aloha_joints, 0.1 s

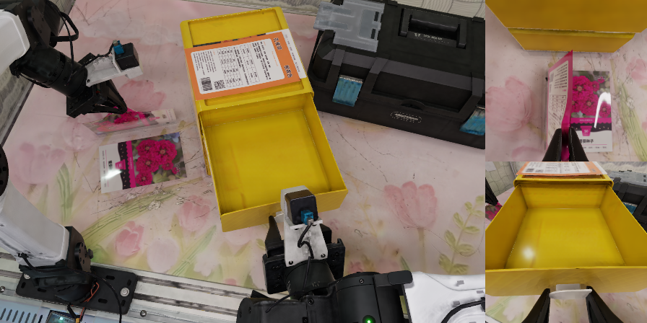R joints 101 73 52 -48 64 66, 101 -34 192, 84 32 -43, 36 -93 1, 38. L joints 15 92 70 -66 31 81, 298 292 129, 17 -52 -84, -92 -38 5, 9. Camera -107 0 744, 47 7 -88, 16 -99 1
[0.255, 1.599, 1.230, -1.160, 0.546, 1.420, 0.10, 1.764, 1.271, 0.905, -0.836, 1.114, 1.152, 0.41]

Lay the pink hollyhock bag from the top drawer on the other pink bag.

[0.226, 1.400, 0.991, -0.995, 0.563, 1.395, 0.05, 1.764, 1.271, 0.905, -0.836, 1.114, 1.152, 0.29]
